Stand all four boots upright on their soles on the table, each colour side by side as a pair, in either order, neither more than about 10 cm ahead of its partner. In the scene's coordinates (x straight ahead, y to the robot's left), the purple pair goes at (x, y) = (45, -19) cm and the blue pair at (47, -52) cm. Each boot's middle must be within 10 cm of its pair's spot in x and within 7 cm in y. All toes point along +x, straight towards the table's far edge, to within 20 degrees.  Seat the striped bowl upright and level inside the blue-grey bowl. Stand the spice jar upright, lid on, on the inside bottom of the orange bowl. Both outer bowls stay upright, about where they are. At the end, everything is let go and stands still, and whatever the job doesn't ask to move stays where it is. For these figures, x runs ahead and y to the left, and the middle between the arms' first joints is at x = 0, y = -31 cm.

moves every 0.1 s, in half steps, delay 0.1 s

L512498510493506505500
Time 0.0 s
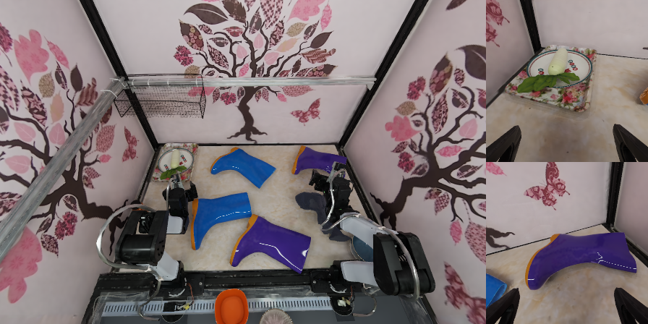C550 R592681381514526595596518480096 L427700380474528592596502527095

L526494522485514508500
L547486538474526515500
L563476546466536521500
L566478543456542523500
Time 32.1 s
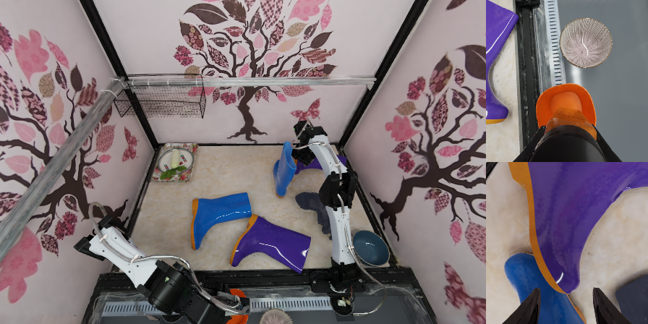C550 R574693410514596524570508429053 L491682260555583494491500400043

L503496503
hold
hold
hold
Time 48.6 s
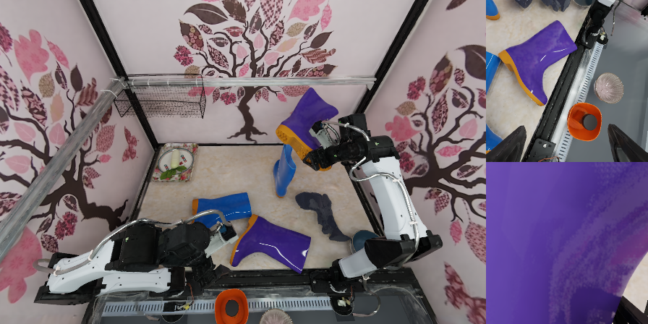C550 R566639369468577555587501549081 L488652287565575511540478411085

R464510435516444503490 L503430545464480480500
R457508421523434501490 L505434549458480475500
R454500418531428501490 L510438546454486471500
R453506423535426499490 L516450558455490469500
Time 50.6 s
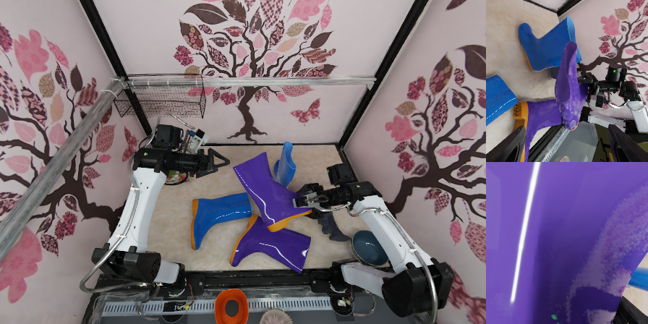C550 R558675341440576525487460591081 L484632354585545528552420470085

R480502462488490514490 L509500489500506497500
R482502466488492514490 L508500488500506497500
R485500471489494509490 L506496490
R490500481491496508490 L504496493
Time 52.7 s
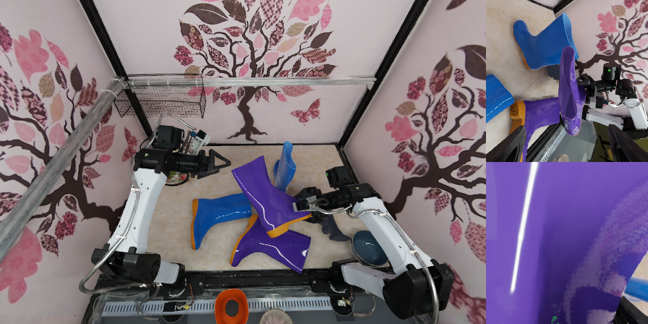C550 R555676336434573518485464592081 L485632352586544525550419469085

L564532524499494504500
L565530535503492503500
L554524544507488501500
L540514545508486499500
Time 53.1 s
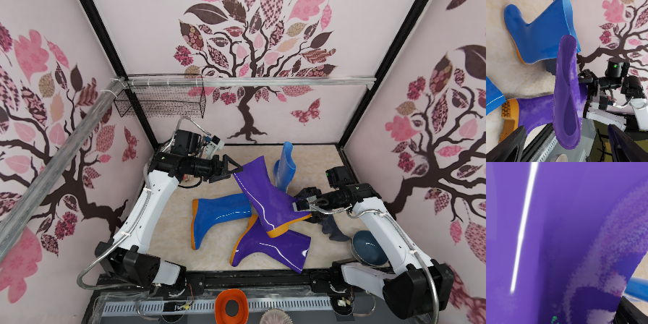C550 R555676336434573518485464592081 L496639351586547520551419470085

L533510544508486499500
L529508543508488499500
L526510541506490500500
L523514538504490501500
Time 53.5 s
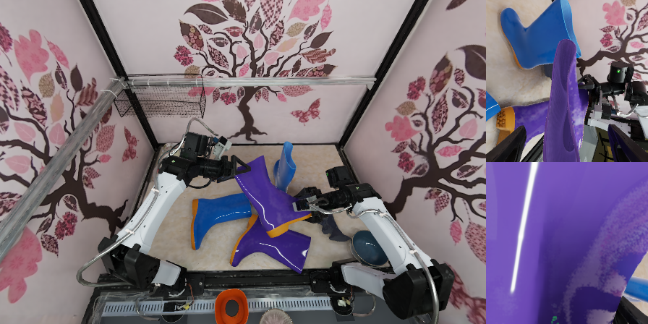C550 R555676336434573518485464592081 L502641353586546522551420469085

L520516535503490500500
L518516534502492501500
L517514533503492500500
L517512533503492500500
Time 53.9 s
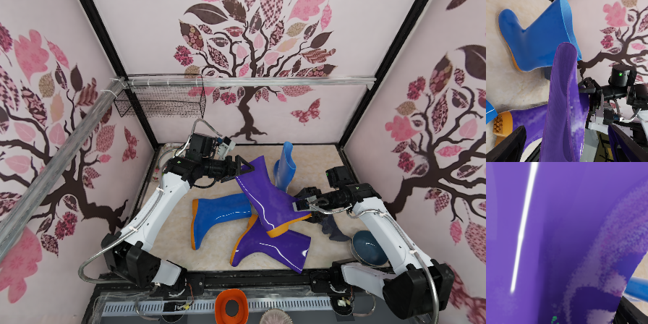C550 R555676336434573518485464592081 L505642355586546523551420470085

L516510530504492501500
L511508528504492501500
L506508526502492501500
L501508527502492501500
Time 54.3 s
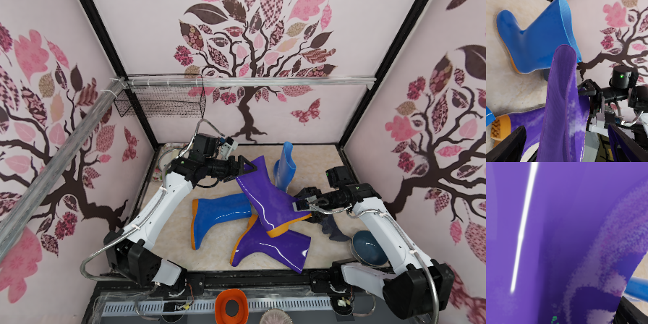C550 R555676336434573518485464592081 L507643355586545524551420469085

L502508525502492501500
L502508525502494501500
L502508525502494501500
L500506521
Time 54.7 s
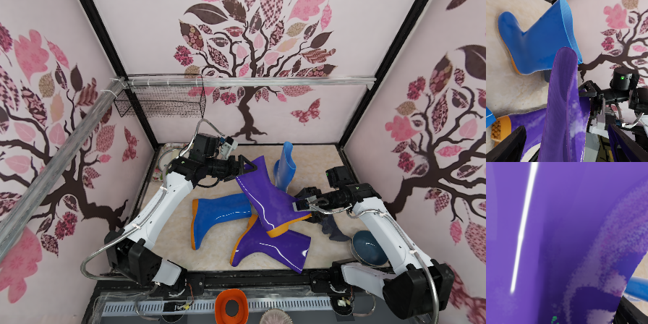C550 R555676336434573518485464592081 L507644356586546524552420470085

L498500514
L499494507
L499494504
L500494503
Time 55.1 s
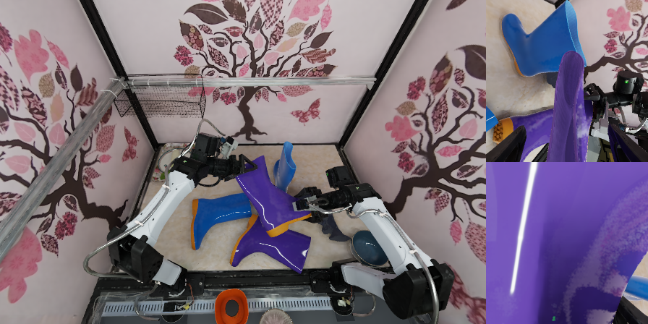C550 R555676336435574518486465592081 L507645358585546526553420471085

L499494502
L500494500
L502494501
L500494500
L500496500
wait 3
L500498500501500498460
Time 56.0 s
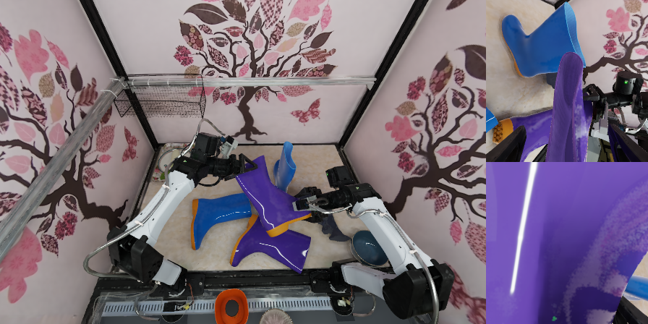C550 R555676336435574518486464592081 L507644358585546526552420470085

L501498498501500498460
L501500498500500500460
L500502497499500502460
R498498499 L500504497499500502463
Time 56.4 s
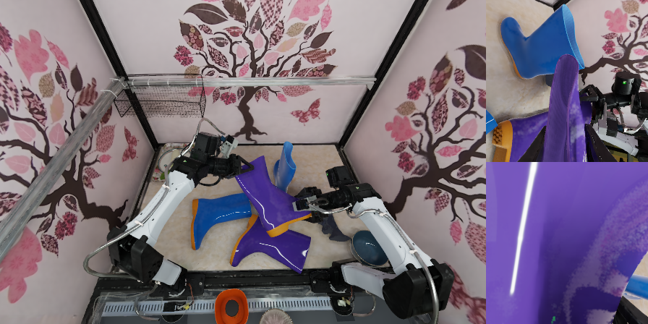C550 R555676336435574518486464592081 L507644359585546527553420470034

R497498497 L501500496498502499472
R497498497 L502498494498502499472
R497498497 L502498494498502499472
R497498497 L502498494
R497498497 L501498496
R497498497 L501498496
R497498497 L501498496
R497498497 L501498496
R497498497 L501498496
R497498497 L501498496
R497498497 L501498496
R497498497 L501498496
L501498496
L501498496
L501498496
L501498496
L500498497
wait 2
L501498496
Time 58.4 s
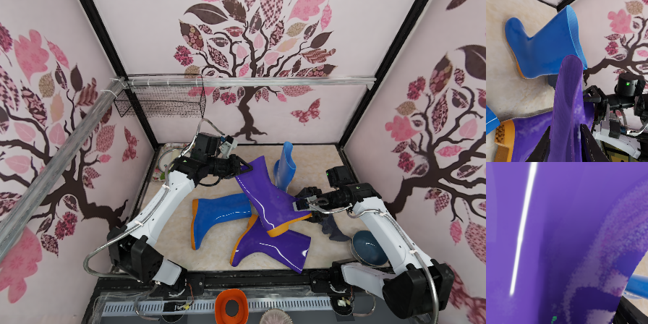C550 R555676336435574518486465592081 L507645359584547528554421471029

L501498496
L501498496
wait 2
R498498499502498501515
R498498499502498501515
R498500499502498501514
R510512506501506490500 L503496500
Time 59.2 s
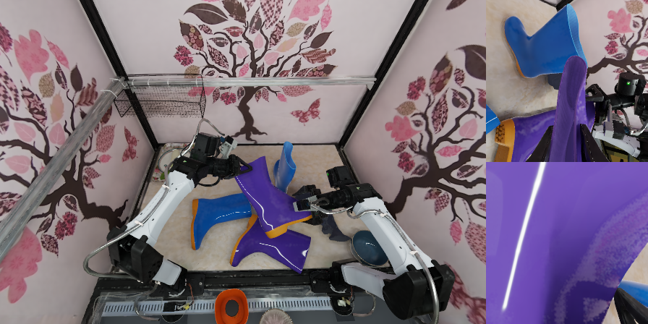C550 R554674335431570517484463591095 L507645359584546527553421470028

R513516509499508489500
R515516510498508487500
R515516510498508487500
R515516510499508489500
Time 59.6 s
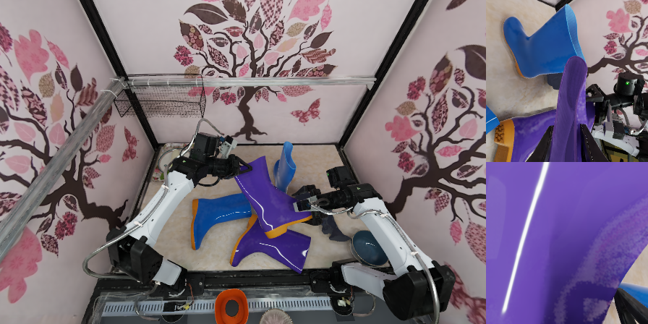C550 R553674335430570516484463591095 L507644359585546527553421470028

R534494503499508489500
R554470496499506489500
R548470494499504492500
R554460486499500492500 L496504502
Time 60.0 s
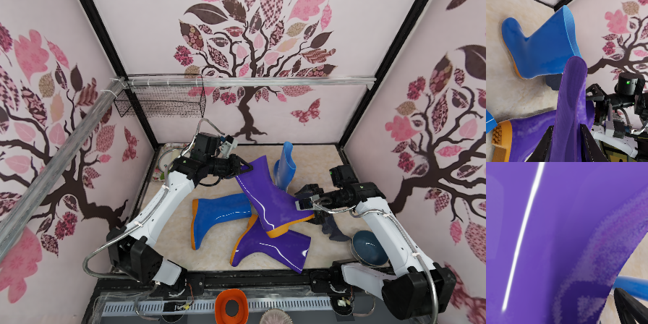C550 R557671336432571519487463592095 L508643359585545527552420470028

R553458475497496495500 L493510499
R559450472495496496500 L494508500
R539462455495486490500 L470508501506496505490
R517476438495476485500 L448508500512492508490
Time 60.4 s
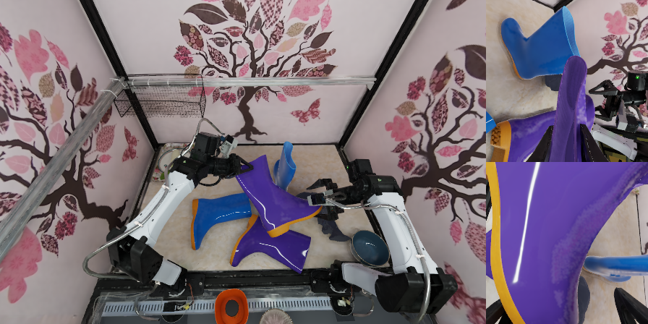C550 R566663336436573523488461591095 L508643359585545527552420470028

R489506427497470476500 L420508497518486510490
R473532424498470469500 L403502499523480510490
R478542434495476469500 L421486506524480505490
R484556442500484466500 L423482507529478506490
